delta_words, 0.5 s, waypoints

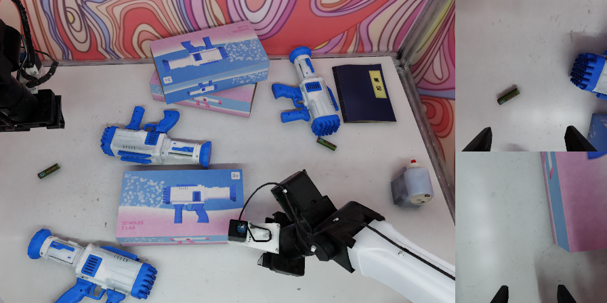R 81 721 183, -44 90 6, 12 -1 99, 41. L -363 638 416, -2 98 20, 99 0 10, 65. Camera 795, 1 87 49, 100 -2 0

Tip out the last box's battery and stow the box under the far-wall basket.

R right 26 down 17 away 30 tipnear 1 ccw 8 tipleft 5 close 1 L right 0 tipaway 0 open 1
